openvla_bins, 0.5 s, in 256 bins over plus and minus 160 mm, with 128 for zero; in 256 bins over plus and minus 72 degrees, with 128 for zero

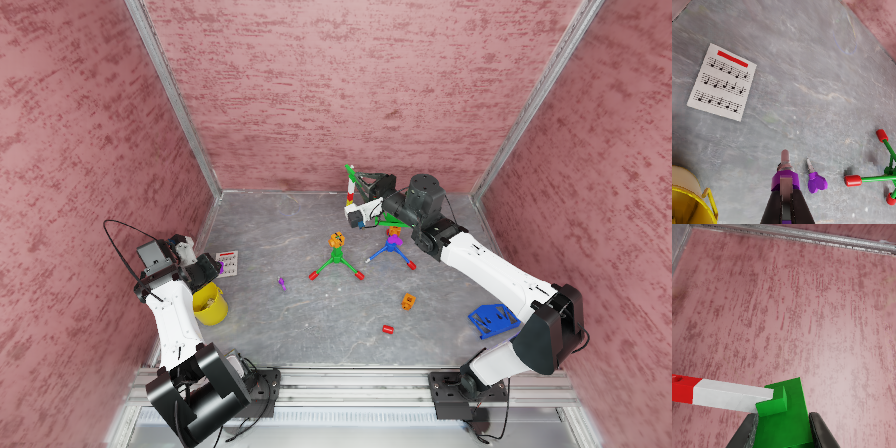R 62 -112 696, -70 -54 46, -10 -58 -81, 33. L -342 121 767, 13 -8 99, 80 -59 -15, 6. Camera 863, 3 -63 -78

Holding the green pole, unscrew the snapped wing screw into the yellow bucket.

128 128 128 128 128 128 55 111 150 116 116 116 146 0
